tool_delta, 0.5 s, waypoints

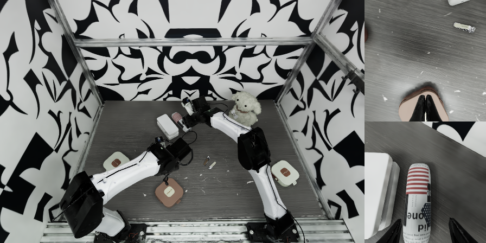R 38 811 669, -42 75 52, 79 1 62, 62. L -72 762 364, -12 91 39, 96 0 29, 0. Camera 885, 1 78 63, 100 -1 0

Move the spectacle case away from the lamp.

R518493525498505500501 L500500499500500499500
